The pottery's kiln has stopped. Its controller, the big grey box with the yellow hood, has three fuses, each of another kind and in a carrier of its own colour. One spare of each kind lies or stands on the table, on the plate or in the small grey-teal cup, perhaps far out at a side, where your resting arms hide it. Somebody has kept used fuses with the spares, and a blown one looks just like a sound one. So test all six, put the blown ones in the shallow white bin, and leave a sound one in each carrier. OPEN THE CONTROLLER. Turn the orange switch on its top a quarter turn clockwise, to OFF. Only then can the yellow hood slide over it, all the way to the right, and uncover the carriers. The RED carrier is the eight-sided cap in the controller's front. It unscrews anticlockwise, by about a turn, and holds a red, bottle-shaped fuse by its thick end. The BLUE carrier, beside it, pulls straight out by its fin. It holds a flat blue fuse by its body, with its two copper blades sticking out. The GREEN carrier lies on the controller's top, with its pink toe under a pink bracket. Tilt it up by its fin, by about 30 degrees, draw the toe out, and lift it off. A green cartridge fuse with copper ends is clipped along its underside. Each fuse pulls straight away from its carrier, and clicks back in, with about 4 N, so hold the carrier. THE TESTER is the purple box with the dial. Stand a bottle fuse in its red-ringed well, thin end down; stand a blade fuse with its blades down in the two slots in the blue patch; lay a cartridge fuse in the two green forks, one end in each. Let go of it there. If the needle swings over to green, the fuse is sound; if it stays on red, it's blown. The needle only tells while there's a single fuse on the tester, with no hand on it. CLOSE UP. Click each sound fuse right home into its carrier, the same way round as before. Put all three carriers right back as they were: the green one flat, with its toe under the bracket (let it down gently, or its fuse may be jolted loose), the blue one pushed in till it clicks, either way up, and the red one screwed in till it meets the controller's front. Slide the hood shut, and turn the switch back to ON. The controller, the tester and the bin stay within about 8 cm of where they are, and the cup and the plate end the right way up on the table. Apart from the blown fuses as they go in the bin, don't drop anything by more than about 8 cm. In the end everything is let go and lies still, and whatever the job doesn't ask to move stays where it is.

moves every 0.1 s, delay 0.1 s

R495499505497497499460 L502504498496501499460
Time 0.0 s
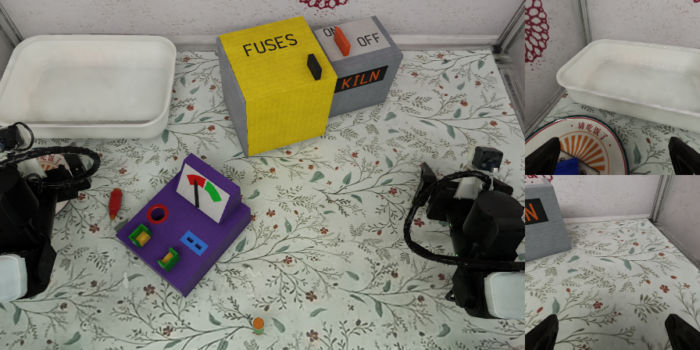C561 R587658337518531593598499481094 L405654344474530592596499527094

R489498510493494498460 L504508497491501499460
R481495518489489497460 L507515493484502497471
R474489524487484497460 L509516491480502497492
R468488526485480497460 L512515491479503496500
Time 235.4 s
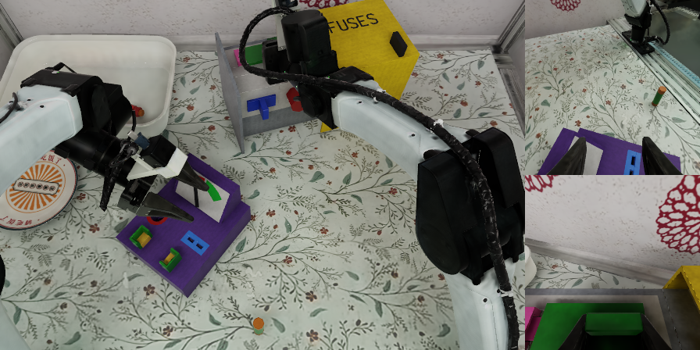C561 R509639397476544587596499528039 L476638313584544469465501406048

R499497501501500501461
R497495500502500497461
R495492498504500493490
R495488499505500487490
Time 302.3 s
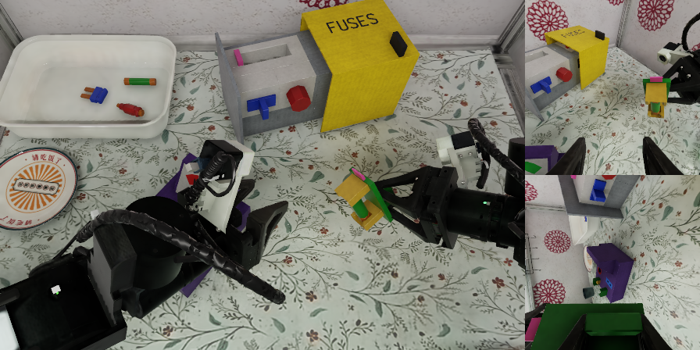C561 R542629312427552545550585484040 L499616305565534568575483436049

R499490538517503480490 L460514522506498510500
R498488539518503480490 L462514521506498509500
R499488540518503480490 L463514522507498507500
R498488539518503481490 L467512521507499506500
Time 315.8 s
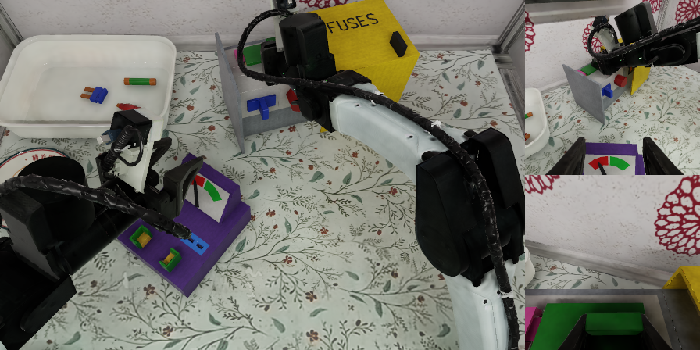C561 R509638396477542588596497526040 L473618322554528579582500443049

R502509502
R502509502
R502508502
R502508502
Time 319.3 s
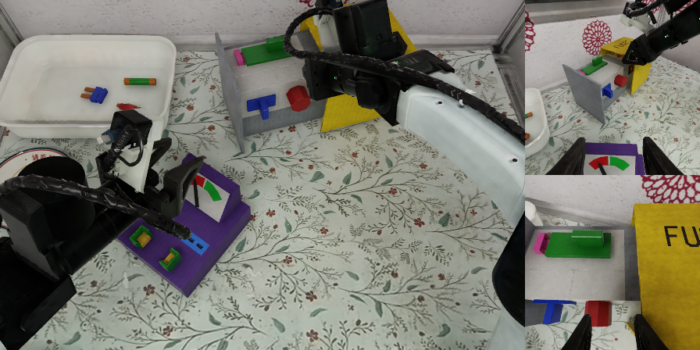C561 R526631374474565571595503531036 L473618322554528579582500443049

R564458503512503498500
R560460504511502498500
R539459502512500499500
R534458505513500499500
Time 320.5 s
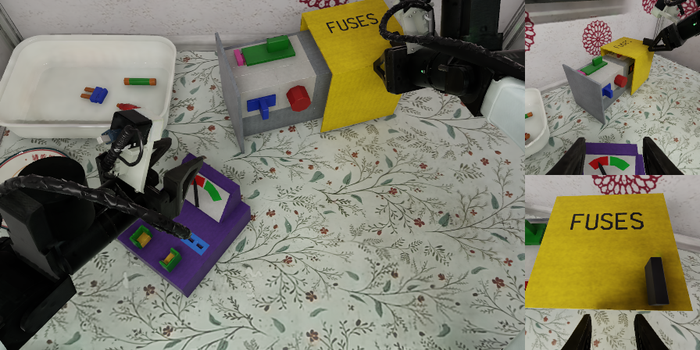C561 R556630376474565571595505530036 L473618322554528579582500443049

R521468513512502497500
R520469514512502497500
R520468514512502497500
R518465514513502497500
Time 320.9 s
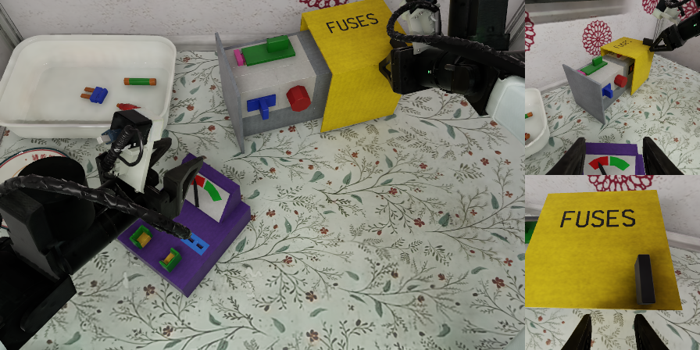C561 R559632377474566571595505530036 L473618322554528579582500443049

R516462513513503497500
R514461512514503497500
R512460512514502497500
R512461511513503497500
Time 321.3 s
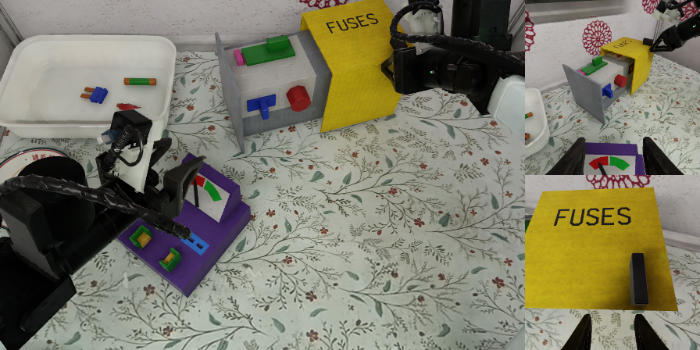C561 R560632377474565571595505530036 L473618322554528579582500443049

R512462511513503497500
R512465509511503497500
R510472506509502497500
R506479501506502498500
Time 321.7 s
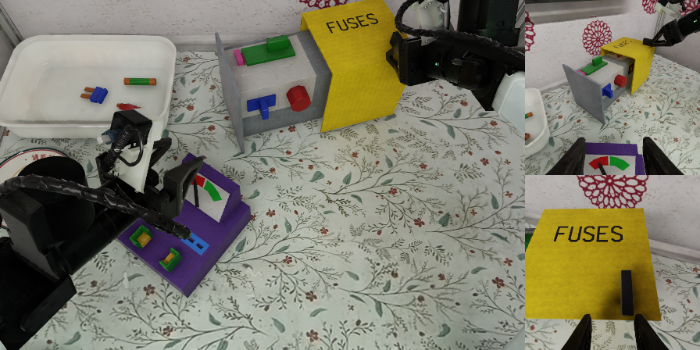C561 R562627380476561576596502529036 L473618322554528579582500443049

R503486499504501499500
R501491498
R500497498
R499503499
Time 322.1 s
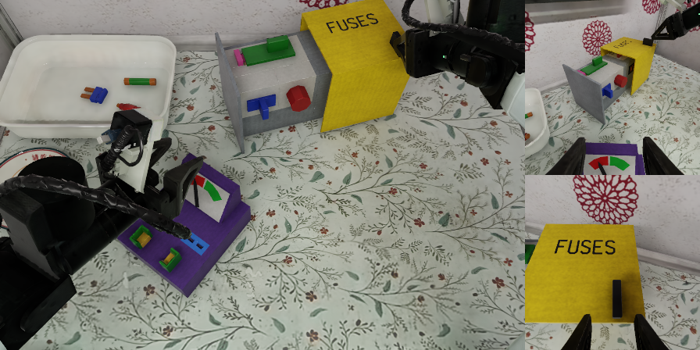C561 R563622380478557579596499528036 L473618322554528579582500443049

R499505499
R499505499
R499504499
R499504499
R499504499
R499504499
R499504499
R499504499
R498507503
R496511506
R496517512
R497522519
R497525521
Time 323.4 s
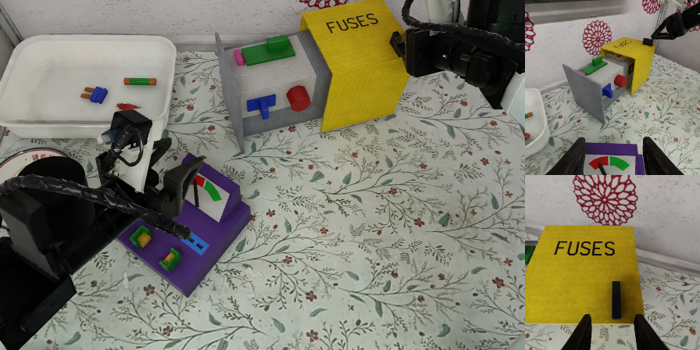C561 R563623381478557579596499528036 L473618322554528579582500443049

R497522521
R497510516501500500476
R497500513503500500476
R497497510503500500487
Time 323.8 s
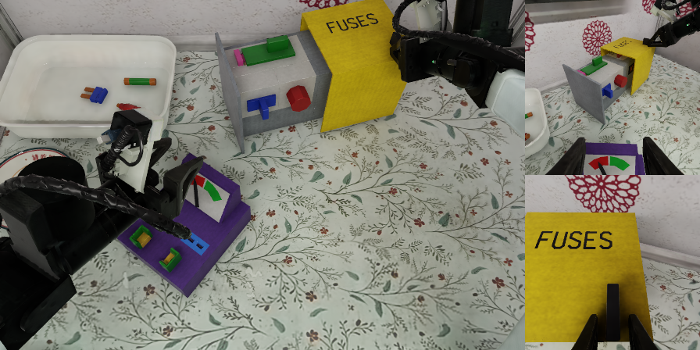C561 R563630385478559577596499528019 L473618322554528579582500443049

R497498509
R488500505
R479500501
R466501496
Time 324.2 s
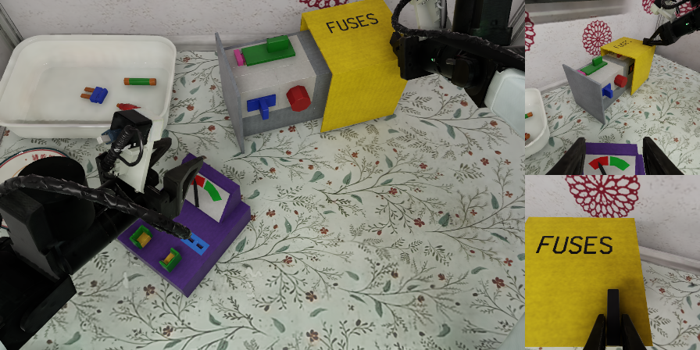C561 R562629385479558578596498528013 L473618322554528579582500443049

R456501491
R459502491
R458501487
R459499485
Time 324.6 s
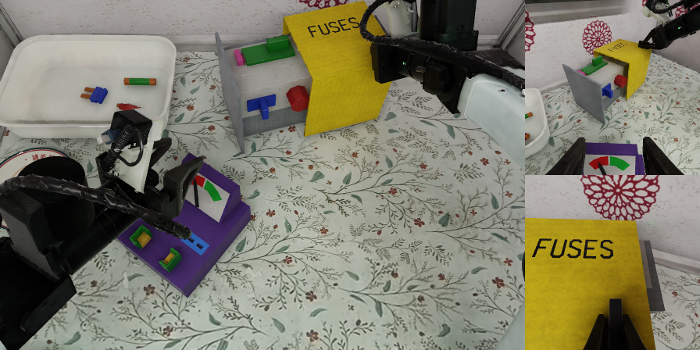C561 R552630384480558579596496528013 L473618322554528579582500443049

R465498486
R459498484
R457498484500500503500
R463498485500500503500
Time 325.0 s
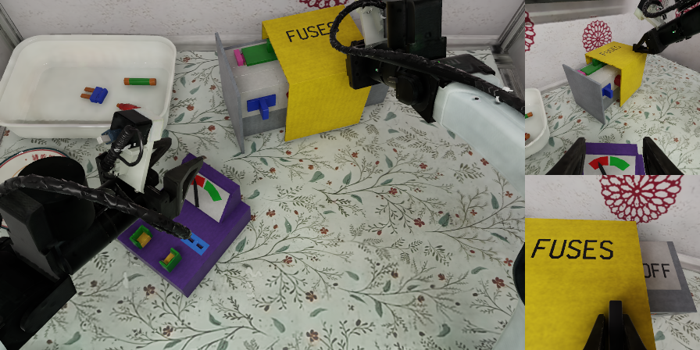C561 R541630382480558579596496527013 L473618322554528579582500443049

R463498485500499503500
R468497486500499503500
R470497487499499503500
R477497489499499503500
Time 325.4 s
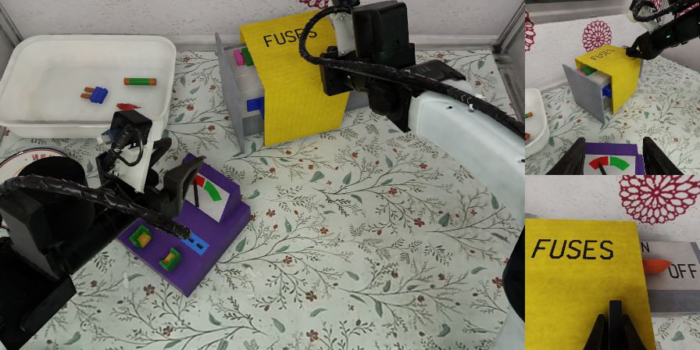C561 R531630379480558579596496527013 L473618322554528579582500443049

R479497490499499503500
R481497491499498503500
R480497491499498503500
R480497491499497502500
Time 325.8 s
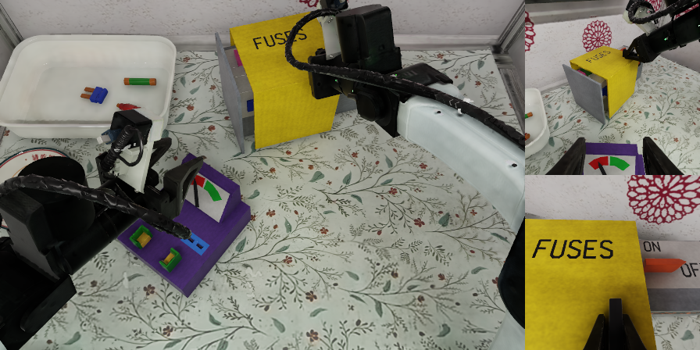C561 R527630377479557579596497527013 L473618322554528579582500443049

R481497492499497502500
R482497493499497502500
R482497493499497503500
R481497493499497503500
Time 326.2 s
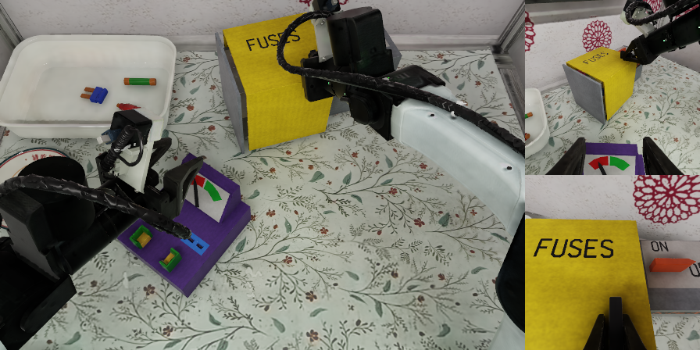C561 R524630376479557579596498528013 L473618322554528579582500443049

R482497493499497502500
R485497494499497502500
R487497496499497502500
R489497496499497502500
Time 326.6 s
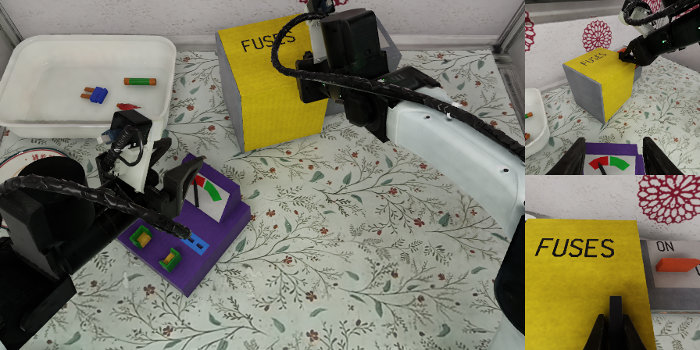C561 R522630375478557579596498528013 L473618322554528579582500443049

R489497496499497502500
R489498497499497502500
R489498497500497502500
R489498497500497502500
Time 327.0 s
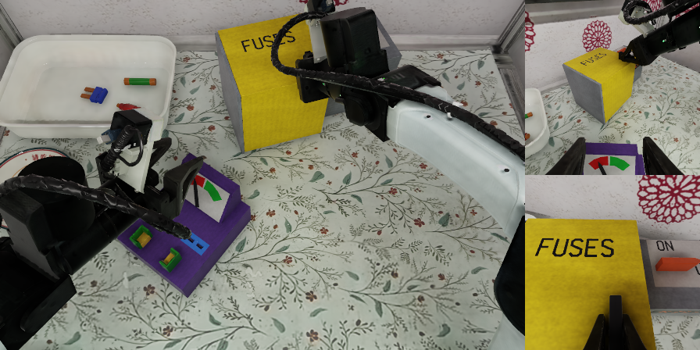C561 R522630375478558579596498528013 L473618322554528579582500443049

R490498497500497502500
R490498498500497502500
R490499498500497501500
R491498498501497501500
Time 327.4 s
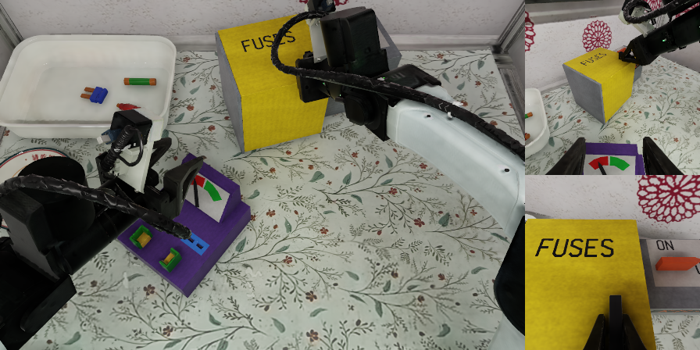C561 R522630375478558578596499528013 L473618322554528579582500443049

R491499498501497501500
R491499498501497501500
R492498498501497501500
R492499498501497501500
R492499498
R492499498501497501500
R492499498
R492499498
R492499498
R492498498501497501500
R492499498
R497497498501499501517
R503495498501500501517
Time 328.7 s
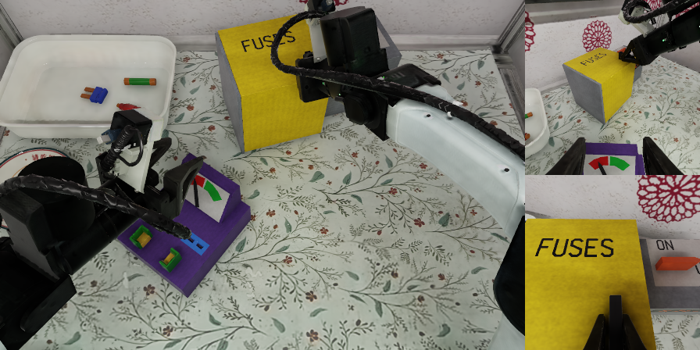C561 R522630375478558578596499528017 L473618322554528579582500443049

R509488493501501500509
R517482489
R517477483
R517472478
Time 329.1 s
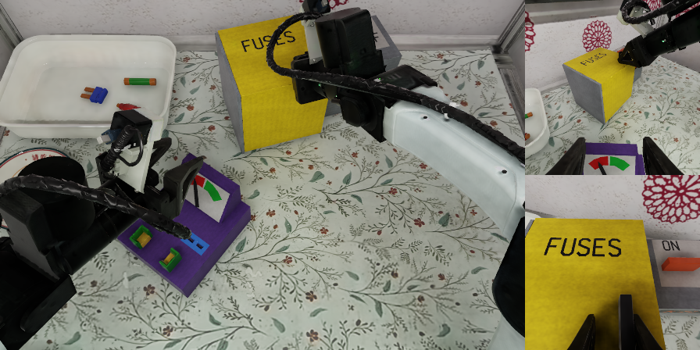C561 R520629374477558578596499529030 L473618322554528579582500443049

R522471484502499500500
R525474494502495501500
R530479503502489500500
R544487515502488496500
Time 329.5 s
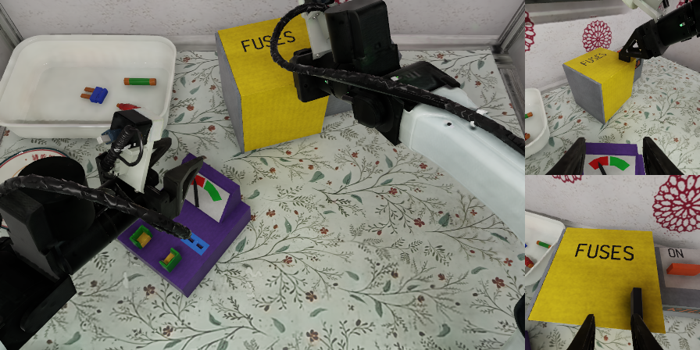C561 R517620368466555576592503539030 L473618322554528579582500443049

R556495526503488494500
R559502531503487491500
R556521533500486490500
R554537534497486489500
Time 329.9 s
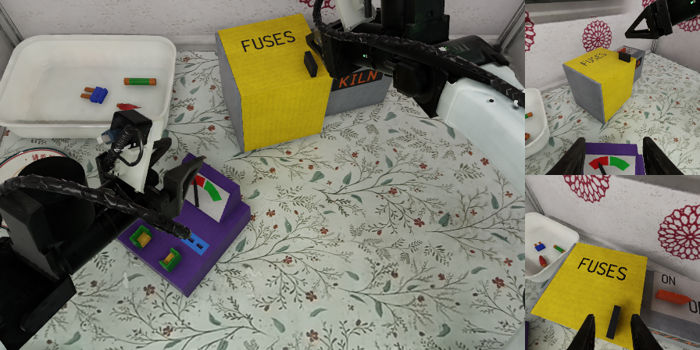C561 R524612375451548572583500556030 L473618322554528579582500443049

R551542528495490490500
R551541525494493491475
R550536522494496493476
R549531521495498494490
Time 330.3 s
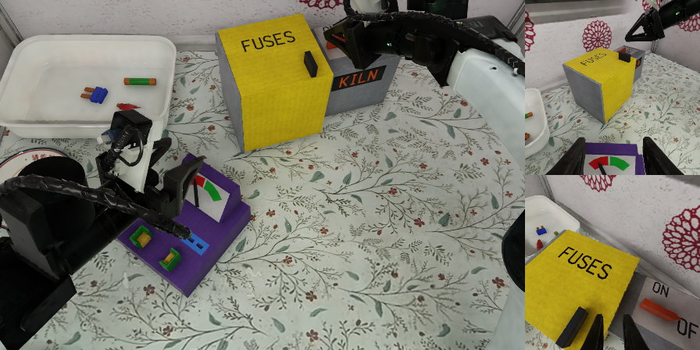C561 R531619384441550563571497570009 L473618322554528579582500443049

R549532518494501494500
R546531514493503494500
R544530512493505494500
R544528511493507495500
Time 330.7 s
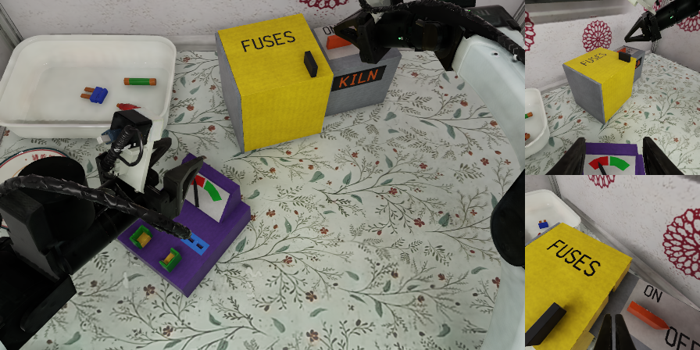C561 R534622388436550558565496576002 L473618322554528579582500443049

R545528511492508495500
R546528512492509495500
R546528512492509495500
R546528511492509495500
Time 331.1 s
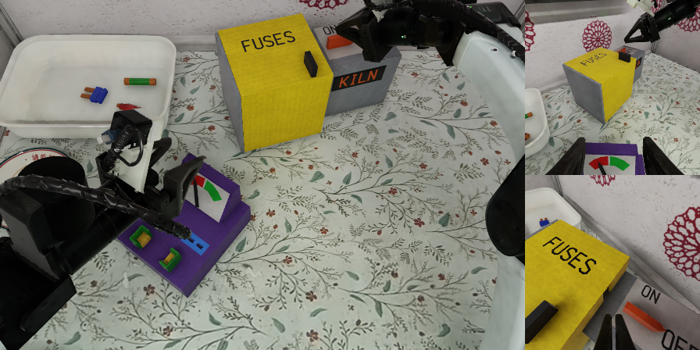C561 R535623390434550556563496577002 L473618322554528579582500443049

R546528511492509495500
R545527509492509495500
R543526507492510495500
R541525506492510495500
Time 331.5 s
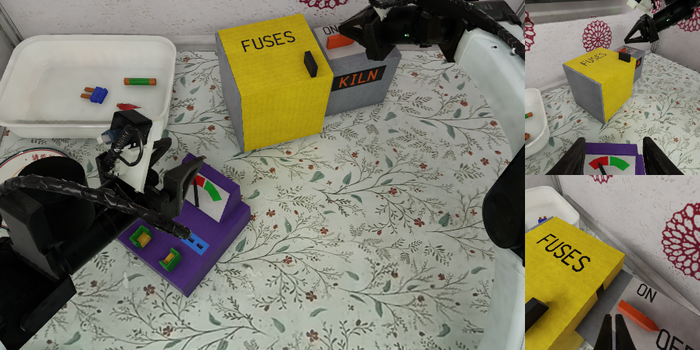C561 R537624392434551555563497578002 L473618322554528579582500443049

R541523506493510495500
R541523506493510495500
R541523506493510494500
R536522505494509495500
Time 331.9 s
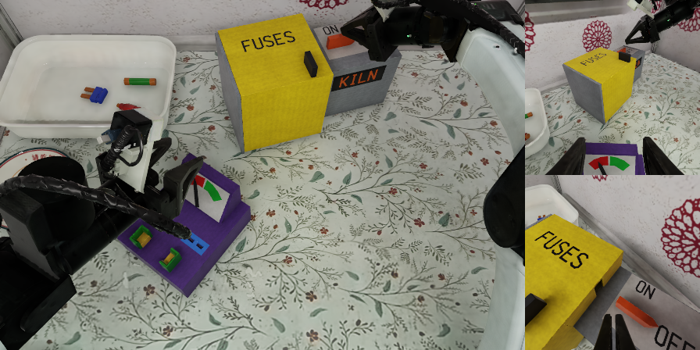C561 R539625392435552555564498577002 L473618322554528579582500443049

R525518504495507496500
R511511501497504497500
R501507499
R499504499
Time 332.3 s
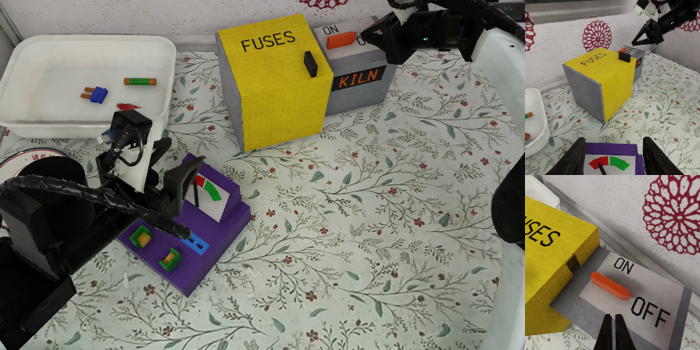C561 R548629393441556558569498572002 L473618322554528579582500443049

R498503499
R498502499
R498501499
R498499499
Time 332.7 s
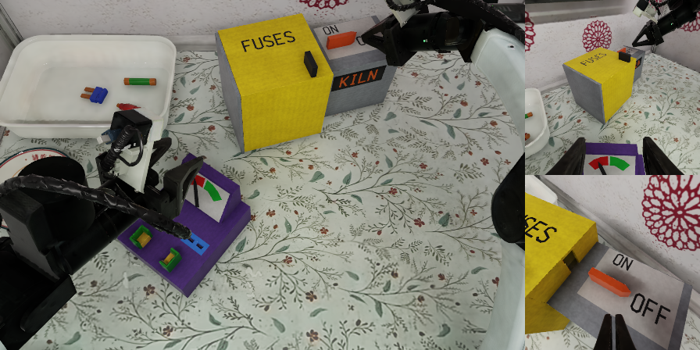C561 R549631393442558558570499572002 L473618322554528579582500443049

R498498500
R498498500
R498498500
R498497500
R498498500
R499498500
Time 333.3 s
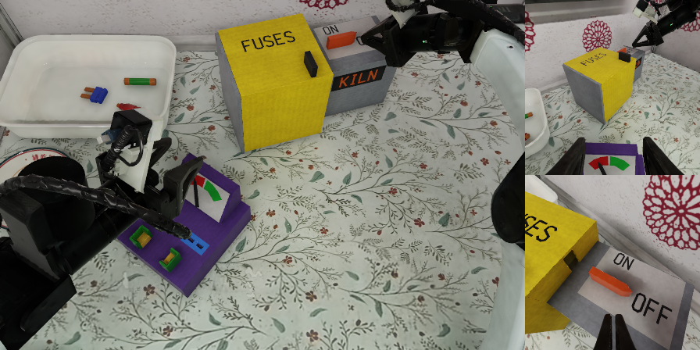C561 R548631393442558557570499572002 L473618322554528579582500443049

R499498500
R500498500
R499498500
R496503502
R493508504
R490516507
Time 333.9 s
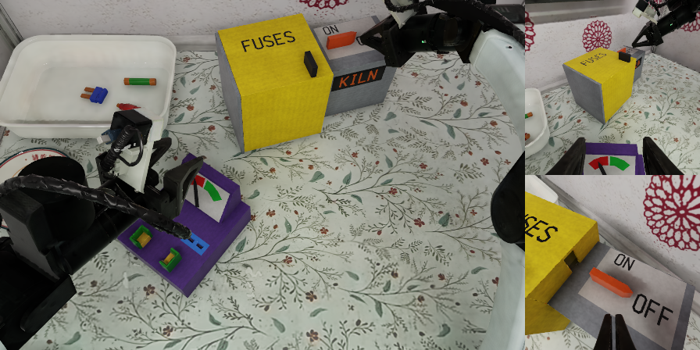C561 R548631393442558557569499572002 L473618322554528579582500443049

R490522510
R492524513
R495522515
R498512517
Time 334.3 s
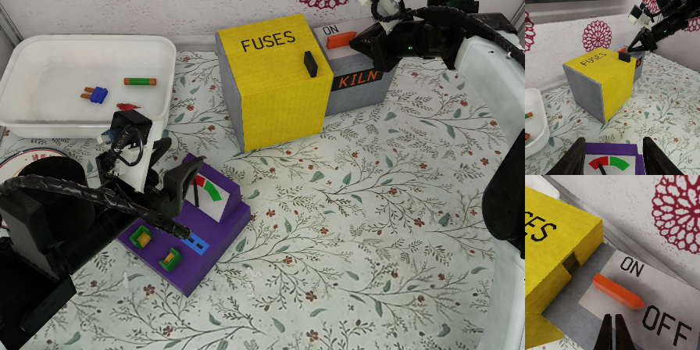C561 R544637395440557556568499574002 L473618322554528579582500443049

R499501519
R499493520
R498494517
R495497515
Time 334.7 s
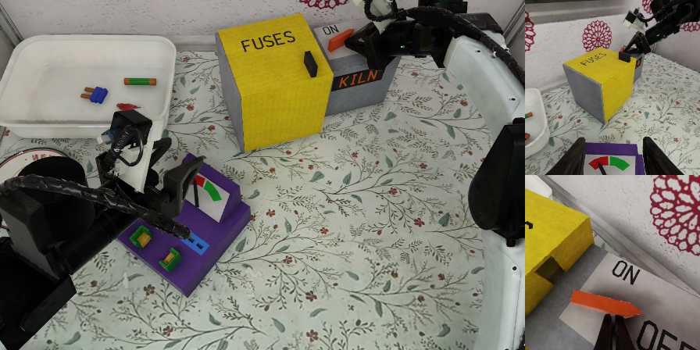C561 R543639400440557557568498573002 L473618322554528579582500443049

R493499513
R489500509
R485500506
R485501503
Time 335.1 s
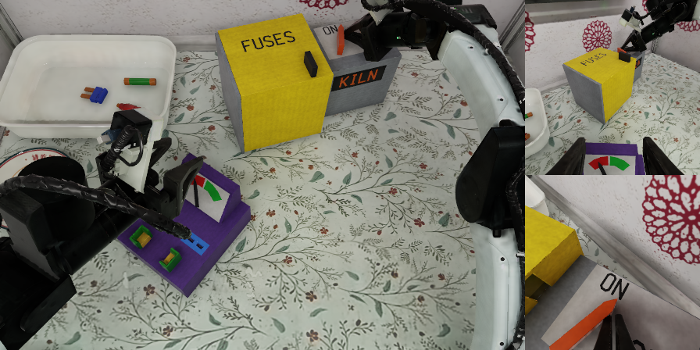C561 R542638405441556558569497572002 L473618322554528579582500443049

R486501502
R489501500
R490501498
R495496497497499501500
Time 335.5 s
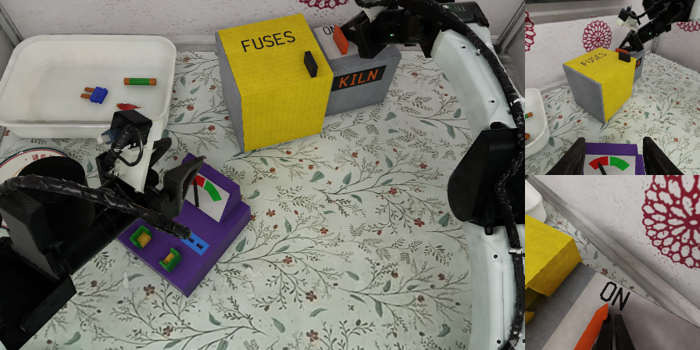C561 R540638406443557559570496571001 L473618322554528579582500443049

R500491497497499501500
R507480491497499501500
R515473484497499501500
R523464476496499501539
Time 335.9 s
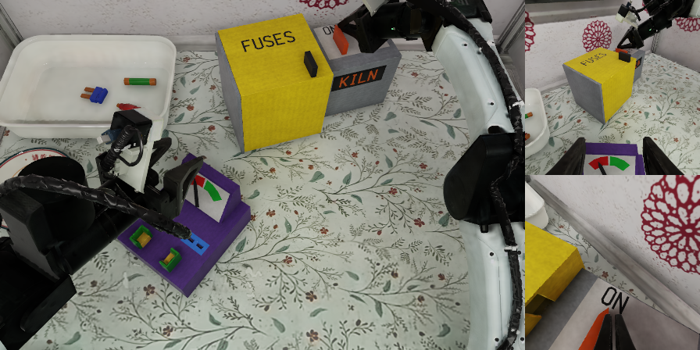C561 R540635406442557558569497572001 L473618322554528579582500443049

R530449471498500501539
R526438469500499501520
R518434470503498501500
R511447478504498501500
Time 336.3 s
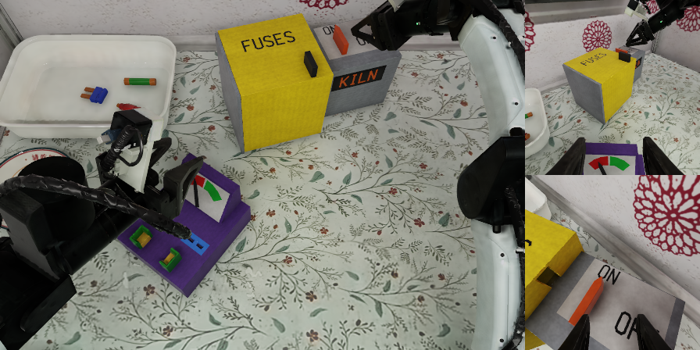C561 R548628401443560557571500571039 L473618322554528579582500443049

R506467482
R506482487
R506484490
R506484493
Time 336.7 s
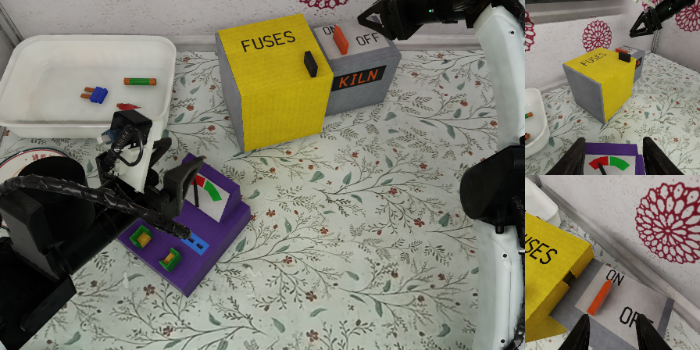C561 R548622398442559556569500572039 L473618322554528579582500443049

R506483494
R506483495
R504483496503500500500
R501486497503499500500
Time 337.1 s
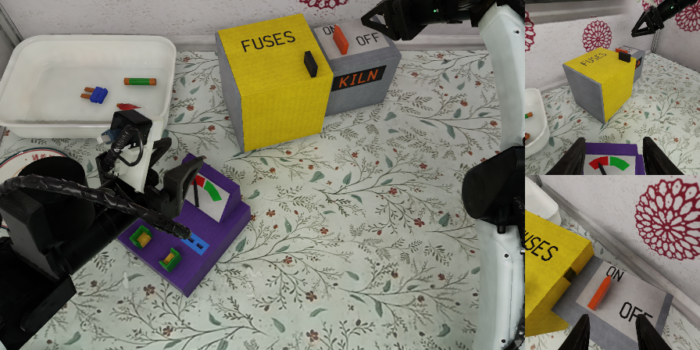C561 R550621397442559556570501572039 L473618322554528579582500443049

R499491498
R498498499
R499503500
R499504501
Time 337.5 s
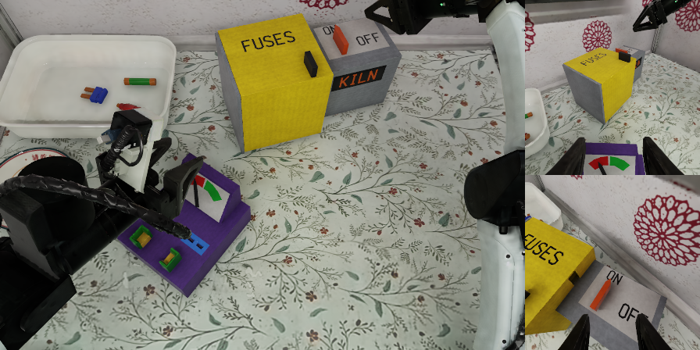C561 R550617396441557557569498572039 L473618322554528579582500443049

R499504501
R500505502
R500508502
R500509502
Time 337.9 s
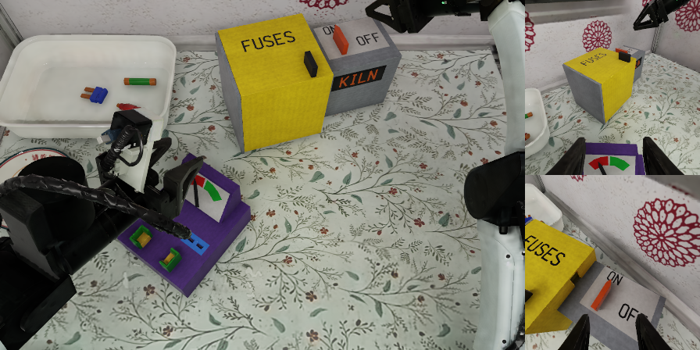C561 R550615396441557558569498573039 L473618322554528579582500443049

R500508502
R500508503
R500508503
R500508502
R500508502
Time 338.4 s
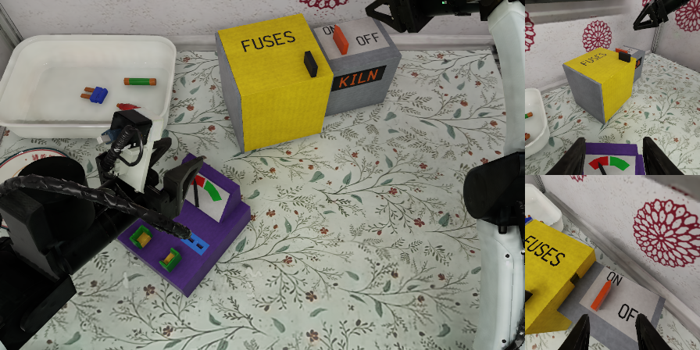C561 R550615396441557558569498573039 L473618322554528579582500443049

R500506501
R500503500
R500500500
R500498500
